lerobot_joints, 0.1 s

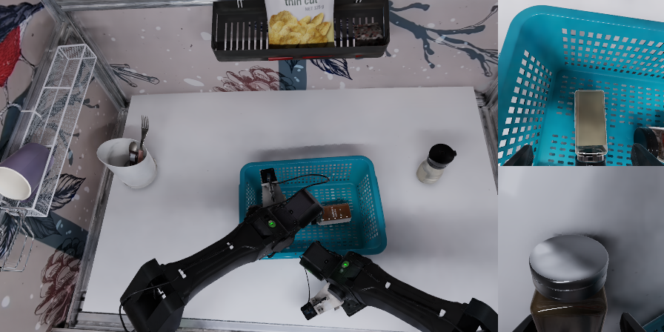R joints 53 90 53 -55 10 -70, 167 -130 44, 10 -13 -99, 84 54 1, 59. L joints -48 105 82 -44 -32 -56, 341 47 130, 60 11 -79, 23 -97 3, 71. Camera -1 -2 1057, 44 12 -89, 6 -99 -10
{"right_j1.pos": 53.5, "right_j2.pos": 89.6, "right_j3.pos": 53.3, "right_j4.pos": -55.4, "right_j5.pos": 10.4, "right_j6.pos": -69.9, "right_grip.pos": 68, "left_j1.pos": -48.1, "left_j2.pos": 104.7, "left_j3.pos": 81.6, "left_j4.pos": -44.4, "left_j5.pos": -31.9, "left_j6.pos": -56.1, "left_grip.pos": 82}

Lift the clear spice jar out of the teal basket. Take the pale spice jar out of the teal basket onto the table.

{"right_j1.pos": 52.5, "right_j2.pos": 90.0, "right_j3.pos": 50.7, "right_j4.pos": -52.0, "right_j5.pos": 10.5, "right_j6.pos": -69.9, "right_grip.pos": 67, "left_j1.pos": -48.6, "left_j2.pos": 108.9, "left_j3.pos": 80.9, "left_j4.pos": -40.0, "left_j5.pos": -33.1, "left_j6.pos": -57.6, "left_grip.pos": 82}
